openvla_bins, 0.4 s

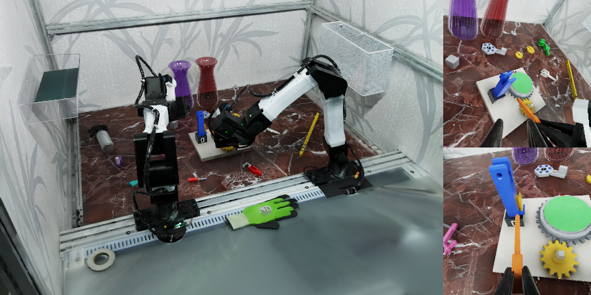R -12 -36 1315, -44 0 90, 89 -13 44, 10. L -127 -130 1248, 40 -11 91, 88 -21 -42, 25. Camera 861, 0 -80 -60

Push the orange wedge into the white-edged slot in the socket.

115 150 146 137 142 122 0 116 131 124 139 117 150 71
